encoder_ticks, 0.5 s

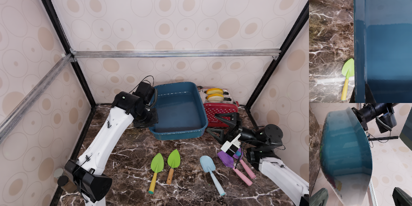R joints 3 80 45 53 -71 -69, 337 -158 329, 34 93 10, 3 -12 99, 88. L joints -26 108 126 -83 5 -33, 369 103 284, 33 -27 -90, 4 -95 30, 3. Camera -50 65 847, 70 4 -72, 3 -100 -2
2084,2953,2558,2649,1239,1261,88,1751,3273,3479,1106,2102,1672,3

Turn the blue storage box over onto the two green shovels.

2085,2957,2555,2657,1232,1256,88,1751,3273,3479,1106,2102,1671,0
